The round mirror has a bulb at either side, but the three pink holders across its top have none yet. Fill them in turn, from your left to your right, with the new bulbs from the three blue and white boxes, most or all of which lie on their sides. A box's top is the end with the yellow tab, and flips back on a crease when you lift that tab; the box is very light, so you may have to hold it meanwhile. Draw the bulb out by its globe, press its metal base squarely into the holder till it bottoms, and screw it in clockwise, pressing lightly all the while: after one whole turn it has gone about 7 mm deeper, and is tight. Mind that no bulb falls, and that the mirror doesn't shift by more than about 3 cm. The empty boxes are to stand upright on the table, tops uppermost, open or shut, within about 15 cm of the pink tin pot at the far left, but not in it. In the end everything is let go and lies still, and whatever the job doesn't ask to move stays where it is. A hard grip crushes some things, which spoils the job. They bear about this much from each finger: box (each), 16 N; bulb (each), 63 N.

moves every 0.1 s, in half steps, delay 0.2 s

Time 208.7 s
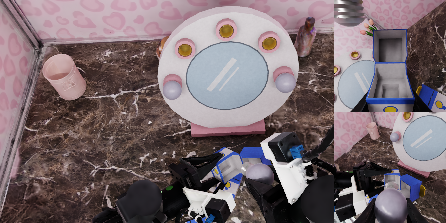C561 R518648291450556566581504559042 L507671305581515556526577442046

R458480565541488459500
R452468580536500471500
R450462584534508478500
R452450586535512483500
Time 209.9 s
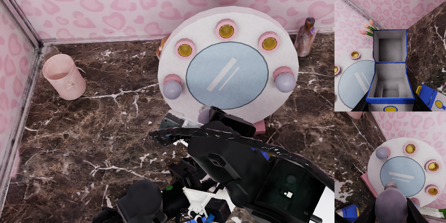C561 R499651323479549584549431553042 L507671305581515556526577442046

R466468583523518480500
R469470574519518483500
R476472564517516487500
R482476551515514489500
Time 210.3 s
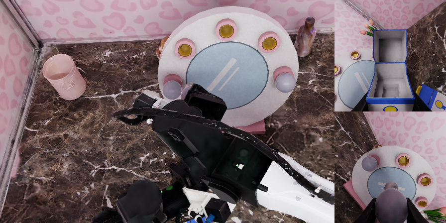C561 R492651336491544590542420543042 L507671305581515556526577442046

R489478537511510491500
R492482533510508495500
R496484528508506499500
R498488526506506502500
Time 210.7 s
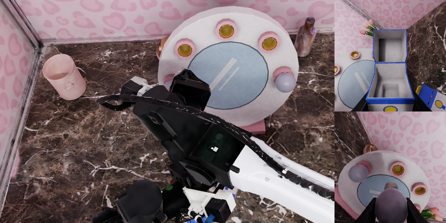C561 R489650344498540592537415537042 L507671305581515556526577441046

R496488526506506504500
R492488525506504506500
R492488523506504506500
R492488523507504508500
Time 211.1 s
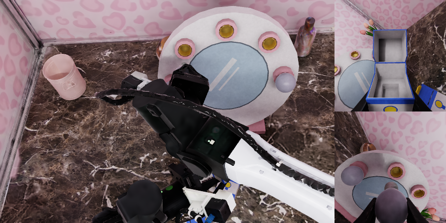C561 R490651347501539592535414536042 L507671305581515556526577441046

R489484517507502508500
R491482513507502508500
R491482509505502508500
R490482507505502508500
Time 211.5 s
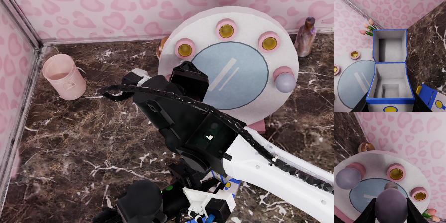C561 R490652349502538592535413535042 L507671305581515556526577441046

R490484507505502508500
R490488505505502508500
R492490505502502506500
R494492502502502506500
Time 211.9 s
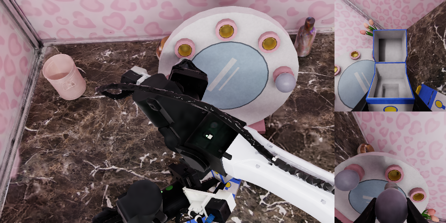C561 R489650350501538593536413535042 L507671305581515556526577441046

R498494500
hold
hold
hold
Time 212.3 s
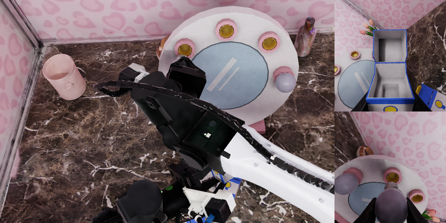C561 R489649351501537593538414534042 L507671305581515556526577441046

R503504510 L500500500479498485500
R505508518 L500500500460494473500
R504510522 L502500498449494463500
R501510520 L502500498458496471500
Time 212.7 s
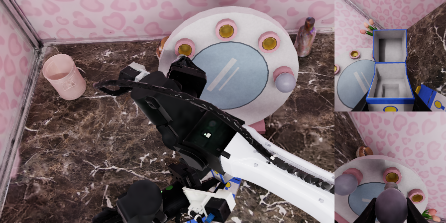C561 R489649351501536593539414533042 L507671305581515556528574439046

R497510516 L500500500460494473500
R495506516 L500498498460494471500
R495502518502496498500 L502498498458494469500
R495502520 L500498500456494467500
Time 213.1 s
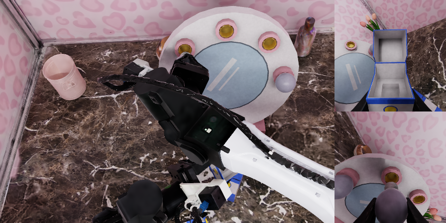C561 R490651354503536593540414532042 L507672305582516556539556427046

R493504519 L500498500460494471500
R493502513500494498500 L500498500443492460500
R493500509500494498500 L502498498426490447500
R492496505500494498500 L500498500439492456500
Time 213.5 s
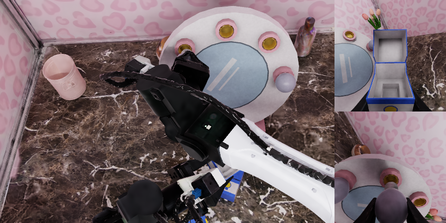C561 R491652356504535593540414531042 L507672305582516556548534419046

R492498503500494498500 L500498498460494471500
R492498503500494498500 L500496498479498483500
R492498503498494498500 L502496498489500491500
R494500502 L500498500494500494500
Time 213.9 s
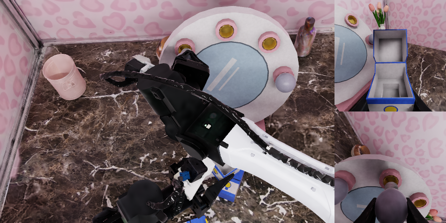C561 R491652356504535594539413531042 L507672305582516555556503417046

R496500502
R498506500
R500506500
R500506498
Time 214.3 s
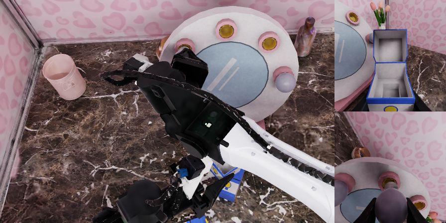C561 R490651357502535594539414532042 L507672305582516555556499417046

R502504498
hold
hold
hold
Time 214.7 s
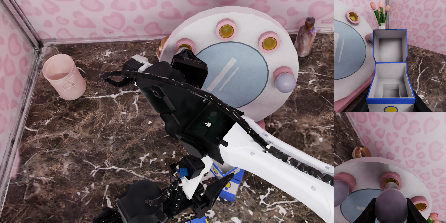C561 R490651357501536593538413533042 L507672305582516555556498417046

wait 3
R500500504 L486502507500494500500
R501500508 L471506514500490500500
R501502512 L446512526498480500500
R501504512 L424518533498472502500
